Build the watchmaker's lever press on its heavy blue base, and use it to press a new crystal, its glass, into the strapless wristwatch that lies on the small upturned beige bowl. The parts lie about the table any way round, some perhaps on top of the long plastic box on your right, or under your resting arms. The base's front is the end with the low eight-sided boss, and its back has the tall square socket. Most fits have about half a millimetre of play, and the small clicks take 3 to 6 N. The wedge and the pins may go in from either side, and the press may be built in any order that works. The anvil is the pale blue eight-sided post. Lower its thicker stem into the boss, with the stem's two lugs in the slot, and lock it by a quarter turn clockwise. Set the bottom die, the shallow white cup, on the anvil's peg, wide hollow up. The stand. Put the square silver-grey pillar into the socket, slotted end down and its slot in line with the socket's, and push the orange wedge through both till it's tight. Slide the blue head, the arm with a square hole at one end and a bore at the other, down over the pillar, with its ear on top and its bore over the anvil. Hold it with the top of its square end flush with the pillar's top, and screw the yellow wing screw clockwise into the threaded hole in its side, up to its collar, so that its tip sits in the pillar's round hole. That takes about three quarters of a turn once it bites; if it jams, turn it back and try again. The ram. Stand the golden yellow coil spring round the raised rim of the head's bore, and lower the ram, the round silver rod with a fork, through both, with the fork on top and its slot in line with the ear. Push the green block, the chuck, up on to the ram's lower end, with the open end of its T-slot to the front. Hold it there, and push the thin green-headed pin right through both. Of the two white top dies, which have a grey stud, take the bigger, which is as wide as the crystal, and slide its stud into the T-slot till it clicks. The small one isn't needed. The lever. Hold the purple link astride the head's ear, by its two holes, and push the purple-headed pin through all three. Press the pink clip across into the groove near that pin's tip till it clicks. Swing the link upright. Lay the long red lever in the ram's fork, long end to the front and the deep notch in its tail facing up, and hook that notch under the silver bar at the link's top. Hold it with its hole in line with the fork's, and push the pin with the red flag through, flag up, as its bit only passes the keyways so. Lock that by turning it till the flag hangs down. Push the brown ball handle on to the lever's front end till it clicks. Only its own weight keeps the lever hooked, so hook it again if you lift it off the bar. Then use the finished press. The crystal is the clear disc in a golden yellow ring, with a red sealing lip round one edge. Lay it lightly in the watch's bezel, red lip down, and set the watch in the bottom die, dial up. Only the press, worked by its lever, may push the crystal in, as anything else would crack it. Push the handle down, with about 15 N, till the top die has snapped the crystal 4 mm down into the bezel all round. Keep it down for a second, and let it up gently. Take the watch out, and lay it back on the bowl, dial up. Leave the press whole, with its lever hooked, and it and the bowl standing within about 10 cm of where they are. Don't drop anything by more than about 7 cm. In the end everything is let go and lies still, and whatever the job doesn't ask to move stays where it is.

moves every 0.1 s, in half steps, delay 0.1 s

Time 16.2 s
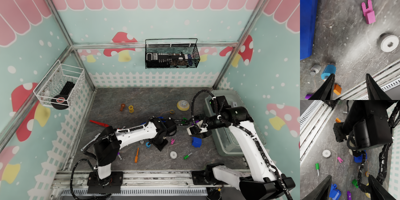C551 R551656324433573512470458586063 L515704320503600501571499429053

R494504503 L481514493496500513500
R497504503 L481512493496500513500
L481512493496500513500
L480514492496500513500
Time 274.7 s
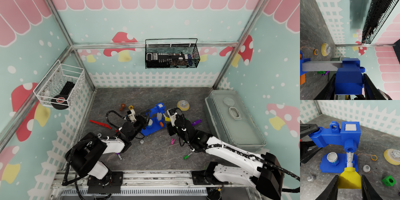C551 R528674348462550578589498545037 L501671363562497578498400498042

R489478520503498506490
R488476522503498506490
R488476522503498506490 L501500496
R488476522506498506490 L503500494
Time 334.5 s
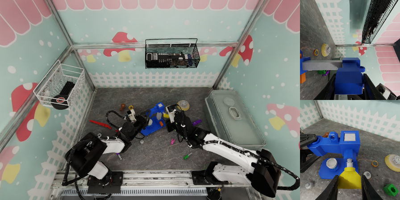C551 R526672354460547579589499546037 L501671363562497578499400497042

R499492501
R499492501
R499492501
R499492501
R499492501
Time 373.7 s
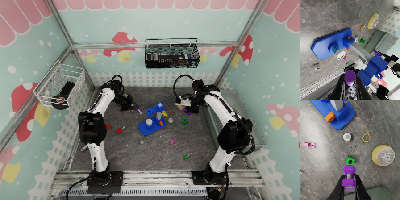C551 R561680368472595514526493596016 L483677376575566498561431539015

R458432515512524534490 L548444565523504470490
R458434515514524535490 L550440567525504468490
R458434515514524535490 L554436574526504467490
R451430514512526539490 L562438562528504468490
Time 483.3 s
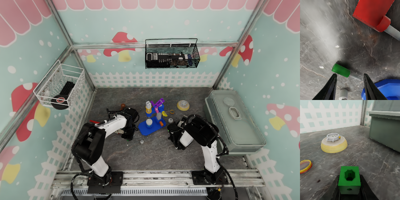C551 R566715371551520583585500447030 L466718341504600501522498597045

L496518490496500504492
L498512493
L497512492
L497512492
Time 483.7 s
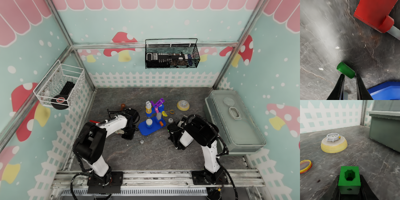C551 R566715371551520583585500447030 L466719341503600501522499597017

L497512492
L497512492
L497510492
L497510492
L497512492
L497512492
L497510492
L497510492
L497512492
L497512492
L497510492
L497510492
L497510492
L497510492
L498496493
L498482496497500500500
L500480497498496496524
L503476497500492492524
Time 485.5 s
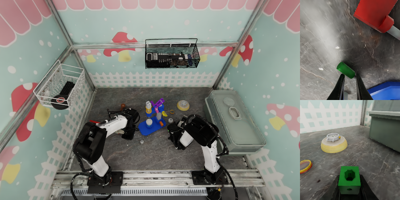C551 R566715371551520583585500447030 L466719341502600500522499598021

L501476501501482482514
L503476503501474473500
L499474504502466466500
L500470508503462462500
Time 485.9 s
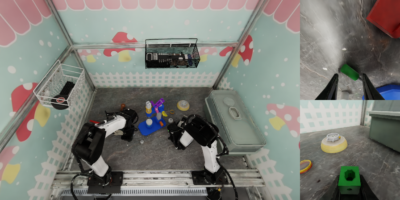C551 R566715371551520583585500447030 L465720339506600498514501599039

L502468510505460460500
L502468510506462462500
L507470513508472469500
L507472513508476472500
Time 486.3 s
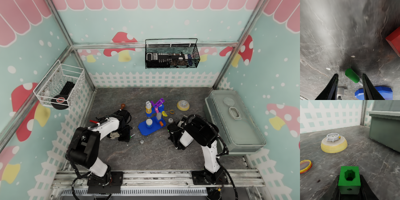C551 R566715371551520583585500447030 L462719338519598500494501600039

L506472514508478472500
L505472513507482476500
L502472513508484480500
L505472513508488483500
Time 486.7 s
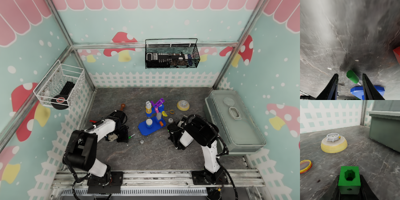C551 R566715371551520583585500447030 L460719338527596502484503599039

L503474511508490486500
L505474513508494488500
L509474514508498488500
L509474514508498491500
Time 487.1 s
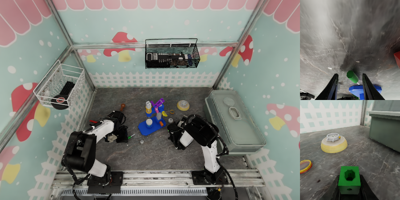C551 R566715371551520583585500447030 L460719338529596503480503598039

L509474514508498491500
L509474514508498491500
L507476513508498491500
L506484511506500494500
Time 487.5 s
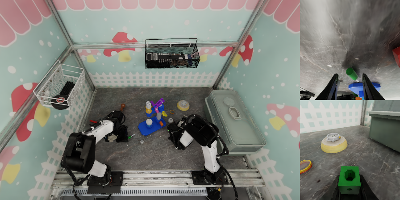C551 R566715371551520583585500447030 L460718338531595504479502598039

L503490508
L502494507
L502496507
L500498503
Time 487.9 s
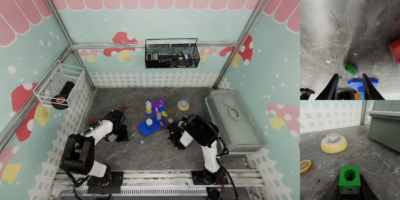C551 R566715371551520583585500447030 L461716339533594507479501598039

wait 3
L503508503501498501500
L504514507503496500500
L504514507
L504520504
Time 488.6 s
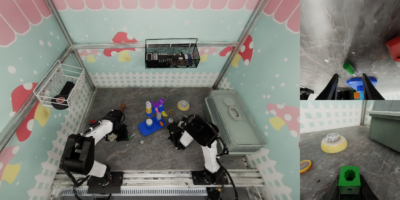C551 R566715371551520583585500447030 L461715340534594508478499598039

L504526496
L503530491497496503500
L504532487494496503500
L504532484494498503500
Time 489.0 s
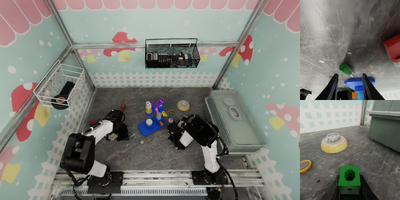C551 R566715371551520583585500447030 L462716342534593510477498597039

L502532486493498504500
L500528486494498506500
L500522489496498504500
L498518487
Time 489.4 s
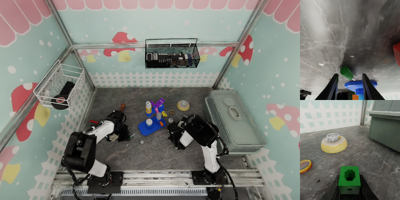C551 R566715371551520583585500447030 L463719341534593509476499597039

L497518489
L497518486496498504500
L497516489496500504500
L497514489
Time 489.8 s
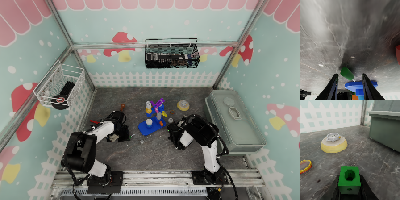C551 R566715371551520583585500447030 L463719340534594509476499597039

L497508494
L498506496
hold
hold
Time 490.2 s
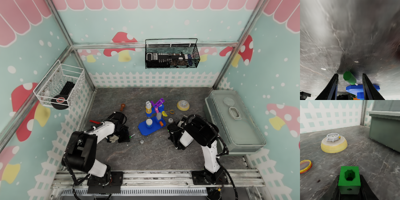C551 R566715371551520583585500447030 L462721339533594508476500597039

L500500500500500500466
L500500500500500500466
L500500500500500500483
L500500500500500500493
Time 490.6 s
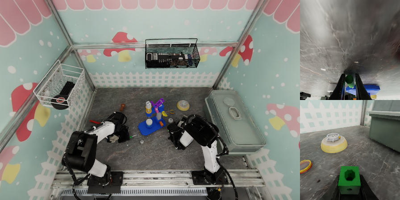C551 R566715371551520583585500447030 L462721339533594508476500597014

L500500500500500500493
L500500500500500500493
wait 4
L500500497500512500490
L500500494500524500490
L500500494500534500490
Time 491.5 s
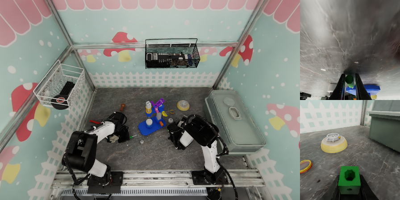C551 R566715371551520583585500447030 L462721339533594508476500597014

L500496500501540499490
L501498501500536500490
L501496501499530499490
L500496503501520499517
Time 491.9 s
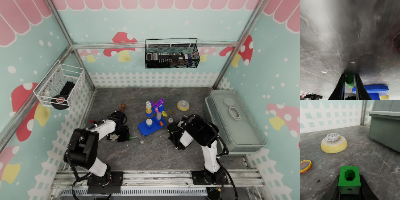C551 R566715371551520583585500447030 L463721339533594503492500600014

L499496504501514499517
L499496504500508497514
L499496504
L499496504499498499500
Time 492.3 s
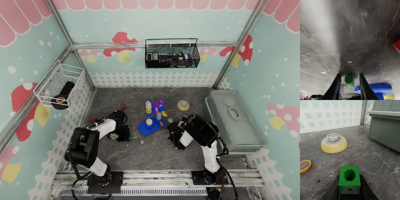C551 R566715371551520583585500447030 L463721340533594501500499600029

L500496506499496499500
L504496507499488499500
L509496508500480497500
L510496507500480497500
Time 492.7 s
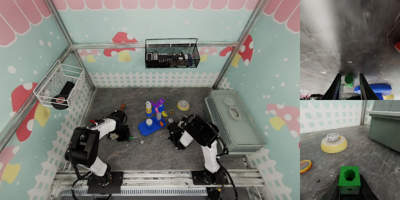C551 R566715371551520583585500447030 L463721340533594501498500600029

L511496503501482499500
L510496501501488499500
L506498500501492499500
hold
